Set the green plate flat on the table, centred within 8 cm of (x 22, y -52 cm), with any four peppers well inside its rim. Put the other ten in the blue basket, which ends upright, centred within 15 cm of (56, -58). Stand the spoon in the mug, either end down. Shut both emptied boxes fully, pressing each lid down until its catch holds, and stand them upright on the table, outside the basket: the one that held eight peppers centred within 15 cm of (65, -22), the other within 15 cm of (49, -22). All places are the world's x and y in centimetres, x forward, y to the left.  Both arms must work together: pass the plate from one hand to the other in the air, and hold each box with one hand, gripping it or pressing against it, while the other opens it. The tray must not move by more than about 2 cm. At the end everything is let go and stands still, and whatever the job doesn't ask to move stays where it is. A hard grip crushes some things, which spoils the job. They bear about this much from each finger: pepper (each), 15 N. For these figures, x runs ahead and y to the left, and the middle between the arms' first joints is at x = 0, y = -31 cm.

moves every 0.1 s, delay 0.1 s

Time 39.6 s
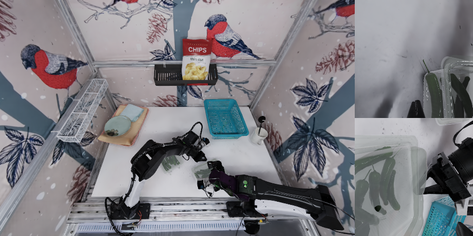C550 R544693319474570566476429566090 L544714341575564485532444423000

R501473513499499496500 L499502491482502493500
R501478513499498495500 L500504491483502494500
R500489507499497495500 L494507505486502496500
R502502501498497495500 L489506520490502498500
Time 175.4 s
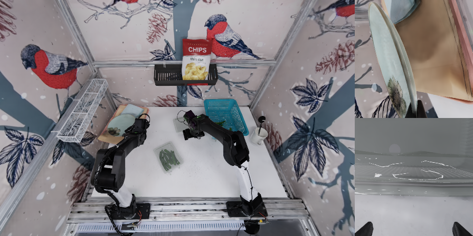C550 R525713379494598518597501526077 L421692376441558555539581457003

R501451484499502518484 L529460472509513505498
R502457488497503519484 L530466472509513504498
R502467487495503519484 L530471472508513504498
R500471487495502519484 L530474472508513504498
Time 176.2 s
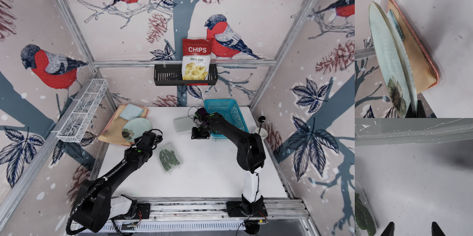C550 R527700371464593508592534518036 L446686359465558574521582446003

R496464487497501522500 L529477474509512502498
R495464488497501522500 L528479473509512502498
R496464488497501522500 L527480474509511501498
R496464488497501522500 L528483477509510501498
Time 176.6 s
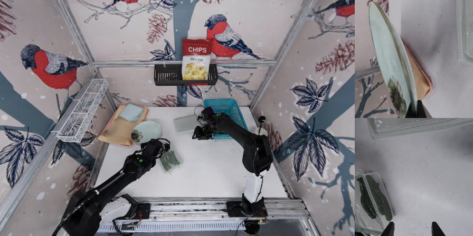C550 R528696368451587504587548514036 L457685351479558579512582444003

R496464487497501522500 L528485480509509500498
R496463487497501522500 L529487483510508499498
R496463488497501522500 L528489486511507499498
R497463488498501522500 L529489490511506498498
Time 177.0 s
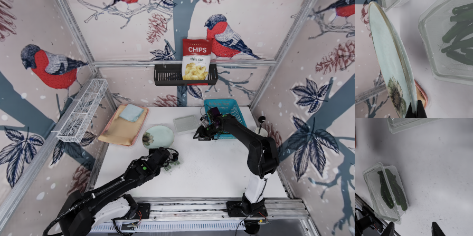C550 R528691365437578500577563507036 L471686343495559580499580441003

R497464488498501521500 L527489495512505497498
R497468490499500518500 L519486501513501496498
R496468492500500516500 L516483503513499495498
R497471493501500515500 L515481504513499494498
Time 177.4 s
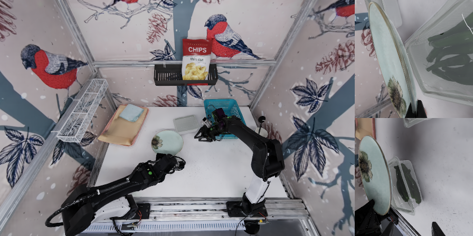C550 R528686362426567498567574502036 L481690338505561579490579440003

R498472492501500513500 L516481505513499494498
R499472493501500512500 L514480505513499494498
R499473495502500511500 L511480506513498494498
R499475495502500510500 L508479506513497494498
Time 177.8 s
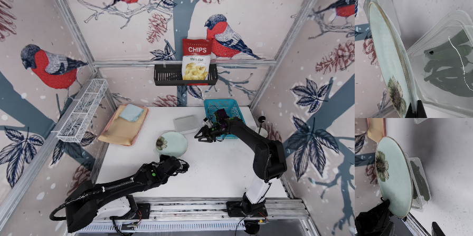C550 R528684361420560497561580499036 L487692337509561579487579441003

R499477495502499509500 L507479507512497494498
R499477495502499508500 L506479506512497494498
R500478495502500508500 L506480506512497495498
R501478495502500508500 L507480506512498495498
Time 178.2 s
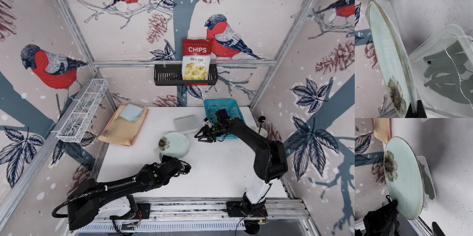C550 R527682360418557496557582497036 L490693336512560579486580442003

R501479495503500507500 L504480507512497495498
R500479496504499506500 L501478508512496495498
R500480496504499505500 L499478508511495495498
R500481497504499505500 L499478508511495495498
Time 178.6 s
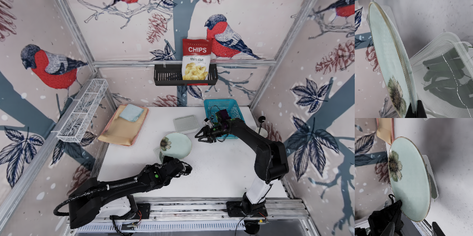C550 R528682360416555496555584496036 L491693336514559579485580442003

R500481497504499505500 L499478507511495495498
R500481497504499505500 L499477507511495495498
R500484497503500504500 L498478508511495495498
R500490498502500502500 L496480508510495496498
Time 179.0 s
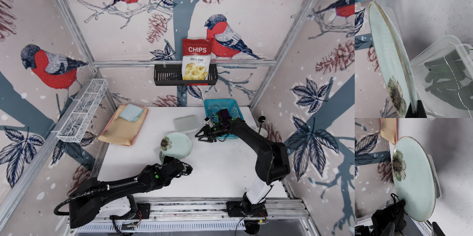C550 R528677359415552497552585499036 L492692336515557581487582445003

R500498499 L495484507508495497498
L496490505505497499498
R500502501 L497496502
R500502501 L498500500
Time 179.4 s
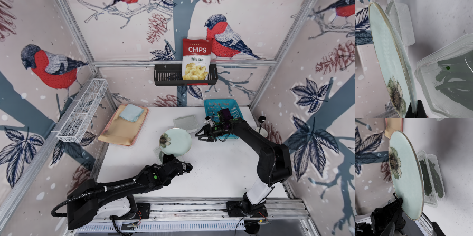C550 R527676359414551497551586500036 L491687338513551585491586450003

R500502501 L499502499
R500502501 L499502499
R500502501 L500502499
R500502501
R500502501
R500502501
R492513499
R483524497
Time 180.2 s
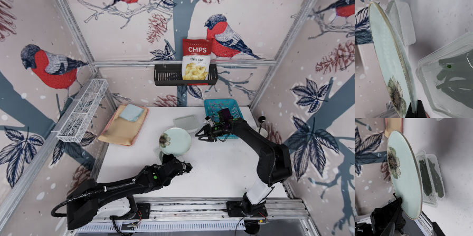C550 R527676359414551498551586499036 L491687338513550586491586451003

R478527497
R474523499
R475516504
R477515505
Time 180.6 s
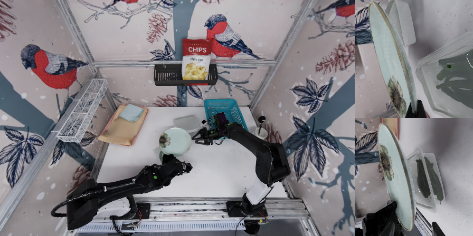C550 R522683357414551496551586498036 L491687338513550585491586451003

R484512504502501499492
R490509503501501499492
R495507503501501499484
R496507502501500499484
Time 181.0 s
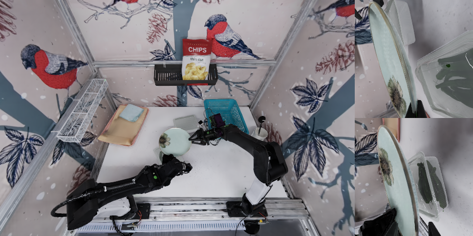C550 R518685358414550498550586499026 L491688338513551585490586450003

R497507500500500499485
R497507500500500498489
R497505499500500499492
R496501499501499500495
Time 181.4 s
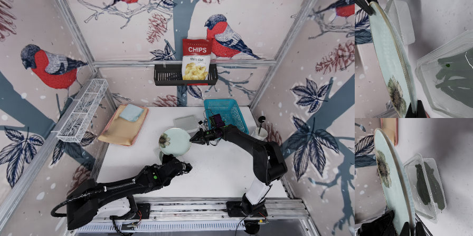C550 R518686358414551498551586499005 L491688338512551585490586450003

R497500500
R498498500 L502498501
R499497500 L503498501500500498528
R499497500 L503498501500500498528
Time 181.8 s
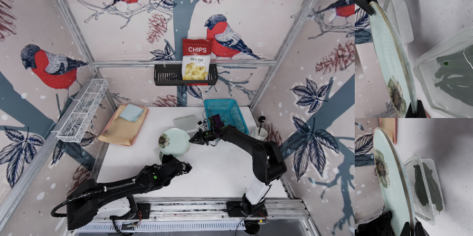C550 R518688358415552498552585500004 L490688338512551585490586450007

R499495500 L502501499499500500519
R498489499502498503497 L498508497497500503500
R498489499503498503497 L498508497497500503500
R498489499503498503497 L498508497497500503500
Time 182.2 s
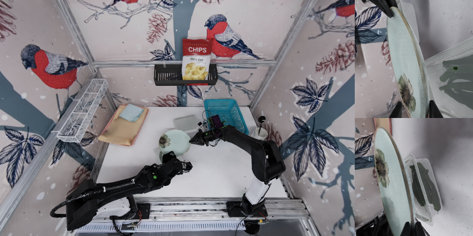C550 R518690358416554498554584495003 L492685338514548586494588452030

R498489499503498503497 L496500485498501504500
R498489499503498503497 L493493472498501504500
R498489499503498503497 L490490470498500504500
R511490492503498503497 L484490475499497504500
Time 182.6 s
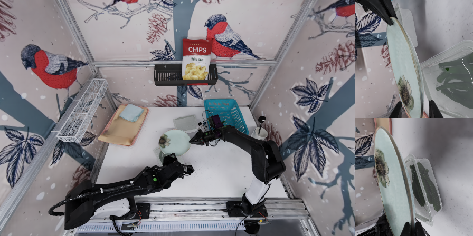C550 R518690358416554498554584496003 L494683333518549585493587451030

R525491485502498503497 L481494479499495505500
R536493478 L480497479499495507500
R543499477 L480501486497492503529
R543504475 L479505496495488499528
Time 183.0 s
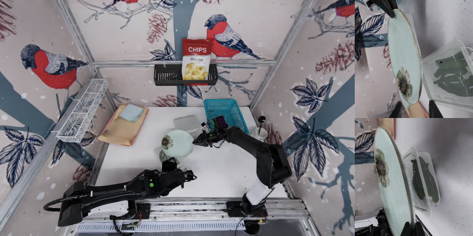C550 R524687355415552499552585500003 L493679325519550585494587451036

R542507472 L479509502493485497515
R528506477497498500497 L482510503495488499500
R528506476497498500497 L485511503494489498500
R530506474497498501497 L485512503493489497500
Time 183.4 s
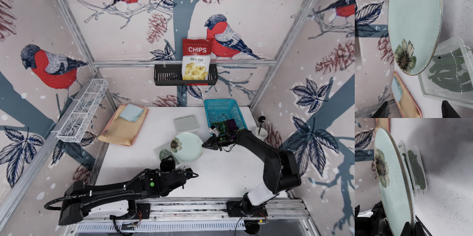C550 R536688350415553500553585501003 L491679325513553584505584446058

R538508469496498501497 L485512504491487495500
R542509468495499501497 L487512503490487494500
R540509465494498502497 L487513501489487494500
R538509462493497503497 L487514500489487494500
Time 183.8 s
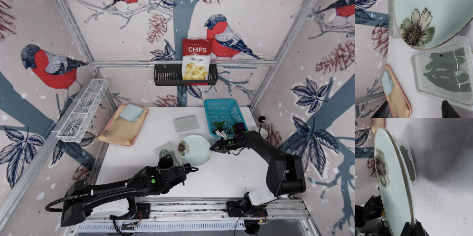C550 R551690345416555503555583503003 L489680327508557582521579443058

R523505467492497504497 L488514499491491497500
R521508466492497504497 L488514499491491497500
R523513465491497504497 L487514500491490496500
R530519462489498504497 L487514501490488495500
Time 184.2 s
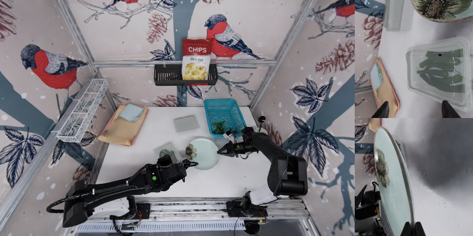C550 R559692341417555504555583508003 L488681328506561579532573440058

R530526463488499504497 L487514500489487494500
R526533461487498504497 L488514500489487493500
R523536459486496503497 L487514499489488493500
R522537459485496503497 L487515499488488493500
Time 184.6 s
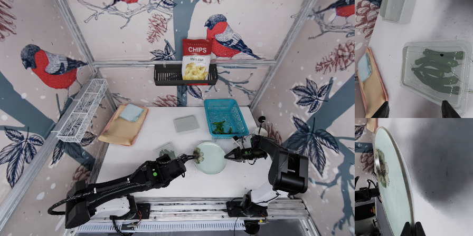C550 R570699337416554507554583509003 L486682329503566575548565440058

R520537460485496503497 L488515498488487493500
R517536460485496504497 L489514498488488493500
R509535464485496504497 L488515498487486492500
R501535468486496504497 L486516499485484490500
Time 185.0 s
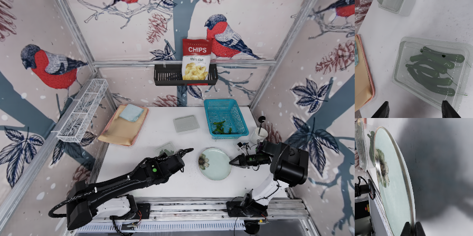C550 R580712333417555507556583510003 L484684330502573569564552443058

R494528470485497505497 L486516499484483489500
R492521471484498505497 L486517498484482488500
R493514472485497503519 L487517497484483487500
R494510473486496501519 L488518496483483487500
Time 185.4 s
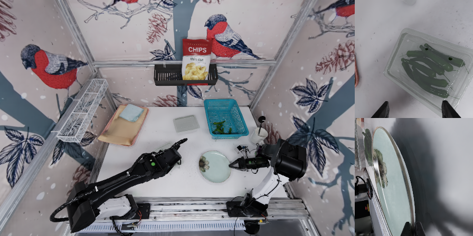C550 R580717332415552506553584509005 L482686332502579562579536451058

R494507472486496501514 L489517496483483487500
R492505471484496502500 L490517496483483487500
R502499471484496502500 L490517495483483486500
R511493471484496501500 L489517495483483486500
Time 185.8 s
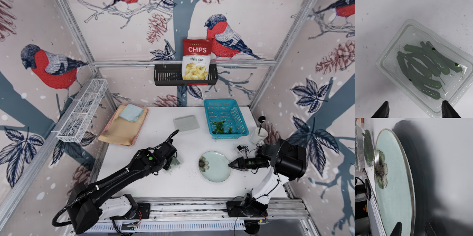C550 R580717333415552508553584511021 L479689334506585552593514466058

R519488471483496501500 L490516495482483486500
R522486469482495501500 L491516494482483485500
R505479471483493500492 L493515494483484486500
R487472473483492500492 L493515493484485486500
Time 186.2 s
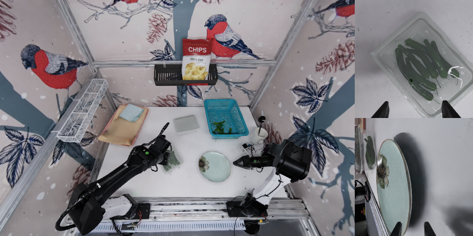C550 R588712335417554512555583512018 L477691336512590543599494484058

R478473474484492500488 L495514492486489490500
R469480480485493499490 L495513492487490490500
R463490485485496498493 L496513493487490491500
R458497490485497497500 L494513494487489490500
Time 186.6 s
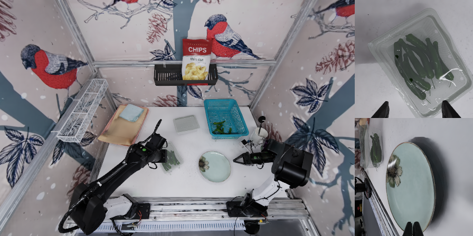C550 R580703336418556509557580520000 L476692336519591537598481498058

R457503493487499495500 L494514494487489490500
R460508497488502494500 L495513494487489490500
R463512499489503493500 L495513494487489490500
R466515503490504491500 L496514494487489489500
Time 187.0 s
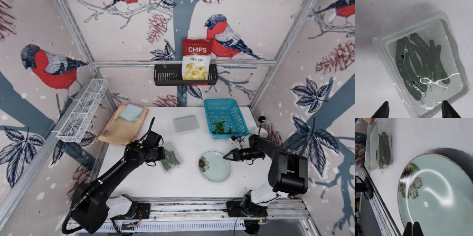C550 R566700339419558507557578526000 L474694338523592533596472511058

R468518507491505490500 L495514494487489489500
R469520509492506489500 L496514493487489489500
R471523511493507487500 L496517492487489489500
R473525513494508485500 L496518491486489489500
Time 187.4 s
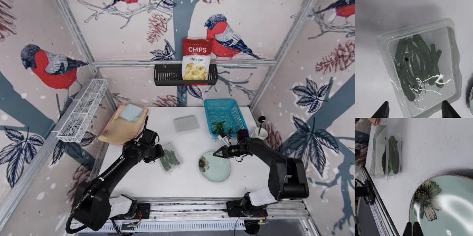C550 R551697342419558506557576531000 L473694340530591530589463525058

R475526515496509484500 L495520490486490489500
R476526518497509483500 L496528489487492491500
R476526522499510482500 L497535488488494493500
R477526527500510482500 L498539487490496494500
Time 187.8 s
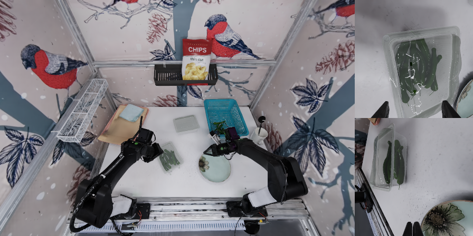C550 R536697345422562507560572536000 L472698340536589527581455538058

R477528529501510482500 L498535489492498496500
R477529530502511482500 L499529490494499497500
R477530529503511482500 L499525491495500498500
R477530530504510482500 L498520490495500499500
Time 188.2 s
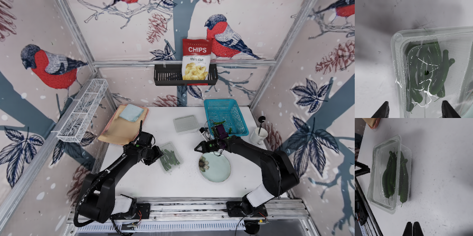C550 R524697350425565510563566540000 L472705340538589526579454542058

R478530531504511482500 L497517488495501500500
R479531532504511482500 L497514487495501500500
R480535529504511482500 L496514486494501500500
R484538527504511482500 L496514485493501500500
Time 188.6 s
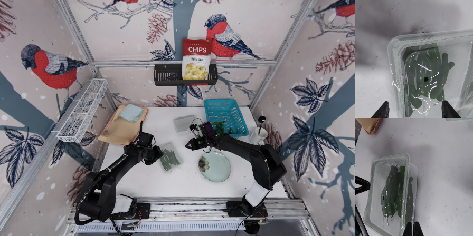C550 R510698356429569514566559545000 L473706341539588527578453541058

R489540524503511483500 L496514485493501500500
R495538522503511484500 L496512486494501500500
R504534519502511486500 L497511487494501501500
R509536515501510487500 L496511487494501502500
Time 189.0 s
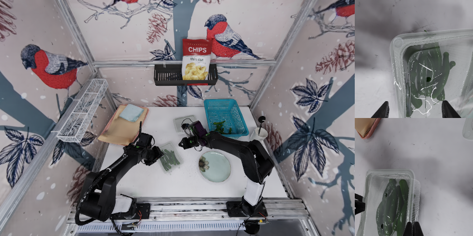C550 R501701360433572518569553548000 L473707341541587527577451542058

R511538512500510488500 L496509488495501503500
R511541510499510488500 L496509488495501503500
R511542508499509488500 L496509489495501503500
R512542507499509488500 L496509489495501503500
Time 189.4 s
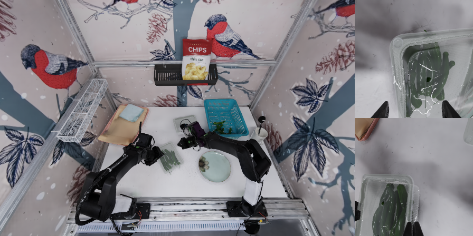C550 R500703361433572520570552549000 L473707341542587526576450541058

R513543507498509488500 L495509489495500503500
R514544506498509488500 L495508489495500503500
R515545505497510487500 L495508489495500503500
R516542504497510487500 L495508489495500503500
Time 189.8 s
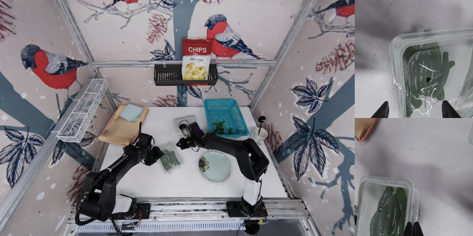C550 R498705362433571520570552549000 L473707341542587527576450541058

R517541503497509487500 L495508489495500503500
R519539503497509487500 L495508489495500503500
R519540504497509487500 L495508489495500503500
R519540503497509487500 L495509489495500503500
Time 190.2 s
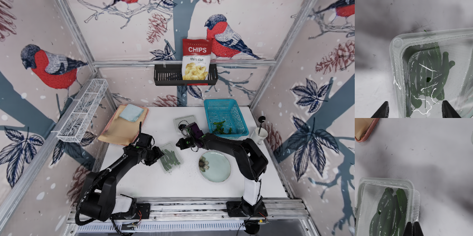C550 R498705362433571521570552549000 L473707341542587527576450541058

R519540503497509487500 L496508489495500503500
R518535503497509488500 L496508489495500503500
R514522504499507491500 L495508489495500503500
R510509505501505494500 L495508489495500503500
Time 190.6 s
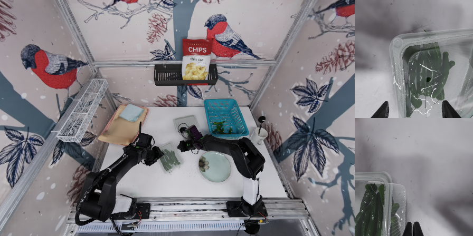C550 R500713361439576521575549544000 L473707341542587527576450541058

R507503504502503496500 L495508489495500503500
R505502502501502497500 L495508489495500503500
R503501500 L495508489495500503500
L495509489495500503500
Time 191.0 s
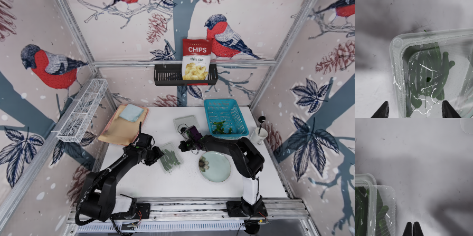C550 R502715363443578524579544542000 L473707341542587527576450541058

L495508489495500503500
L495508489495500503500
L495508489495500503500
L495508489495500503500
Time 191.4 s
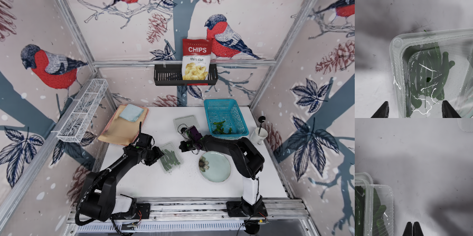C550 R503715363444579524579544542000 L473707341542587527576450541058

L495508489495500503500
L495508489495500503500
L495508489495500503500
L495508489495500503500
L495508489495500503500
L500498490499501496532
L504487490502501490532
L505484494504500490516
R498499499 L509473503509500486500
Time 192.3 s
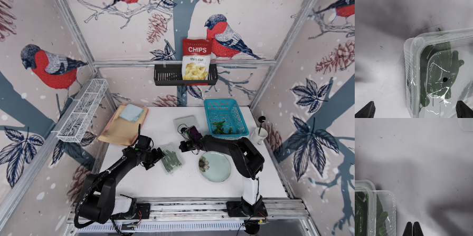C550 R503715363443579524579544542000 L472708335545586523575450543089

R498499498 L513467511512500484500
R497499498 L514463516514500482500
R498499499 L514465519514500485500
R497498498 L513469519514500487500
